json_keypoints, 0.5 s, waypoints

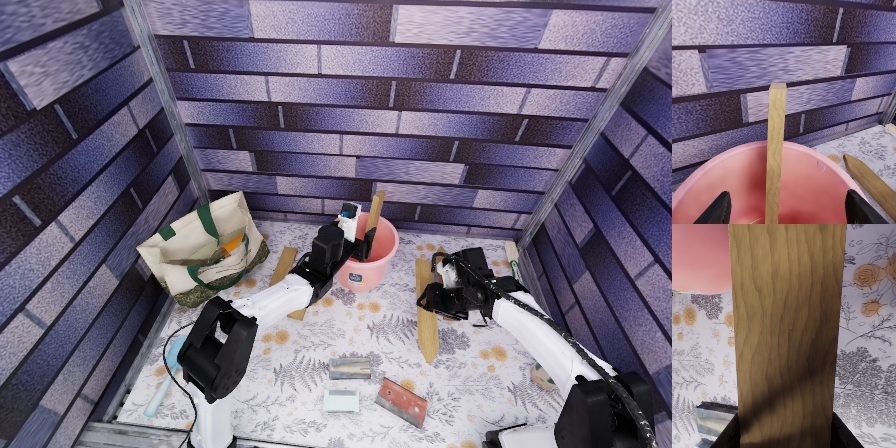R 319 -196 145, 38 35 -85, -8 -91 -41, 48. L 487 -24 262, 85 -52 -12, -52 -85 6, 70. Camera -115 51 885, 70 -1 -71, -1 -100 1
{"right": {"points": [273.4, -238.5, 248.1, 321.7, -165.5, 159.3, 316.5, -227.0, 131.6]}, "left": {"points": [385.6, 38.8, 277.2, 463.9, -61.9, 265.0, 510.1, 14.7, 259.5]}}

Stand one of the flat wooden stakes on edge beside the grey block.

{"right": {"points": [217.6, -179.4, 285.2, 286.0, -89.9, 236.9, 285.9, -123.1, 200.4]}, "left": {"points": [264.5, 70.6, 294.1, 348.9, -25.6, 287.9, 389.0, 53.0, 269.1]}}
